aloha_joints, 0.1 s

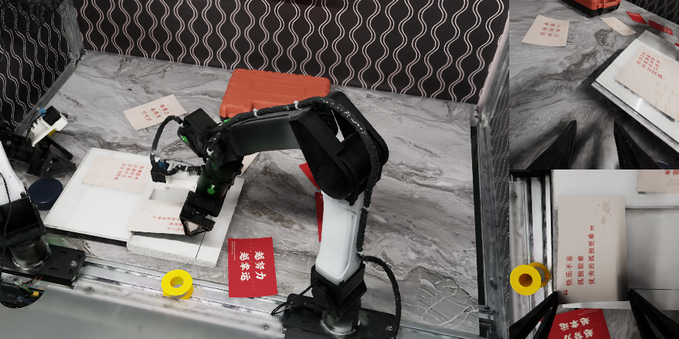R joints 60 92 57 -37 -13 -30, 139 5 79, -4 37 -93, 100 3 -3, 91. L joints 42 114 53 -47 53 98, 272 367 27, 40 -72 -57, -78 -59 20, 51. Camera -569 -286 938, 70 17 -70, 23 -97 0
[0.731, 1.984, 0.920, -0.816, 0.933, 1.707, 0.54, 1.046, 1.605, 0.992, -0.646, -0.220, -0.518, 0.97]

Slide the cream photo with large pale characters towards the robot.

[0.731, 1.984, 0.920, -0.816, 0.933, 1.707, 0.55, 1.055, 1.652, 0.997, -0.605, -0.214, -0.503, 0.96]
